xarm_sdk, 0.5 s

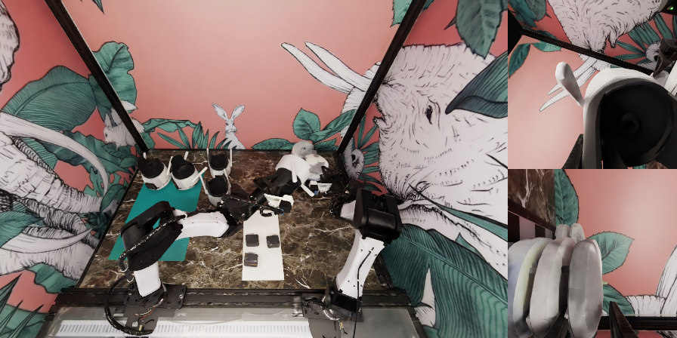R 516 -335 114, 91 42 -1, 2 0 100, 35. L 348 -110 266, 69 -69 22, -4 -34 -94, 17. Camera -56 -34 795, 64 3 -77, 6 -100 1
right.set_servo_cartesian([515.8, -335.5, 113.5, 90.8, -0.5, 114.5])
right.set_gripper_position(304)
left.set_servo_cartesian([348.4, -109.8, 266.0, -77.1, -15.4, -138.4])
left.set_gripper_position(147)

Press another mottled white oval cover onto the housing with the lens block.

right.set_servo_cartesian([518.8, -334.3, 152.0, 86.0, 3.9, 114.9])
right.set_gripper_position(0)
left.set_servo_cartesian([348.4, -109.8, 265.8, -77.1, -15.4, -138.3])
left.set_gripper_position(0)
